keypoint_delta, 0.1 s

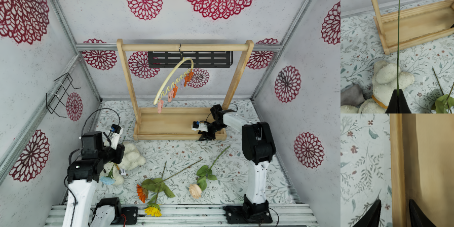R 185 849 528, -54 84 1, 4 1 100, 42. L -216 659 354, 25 69 68, 94 -1 -33, 1. Camera 891, 0 77 64, 100 0 0

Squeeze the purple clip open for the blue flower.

R497458500498498494497499504 L500500500496500502504500499
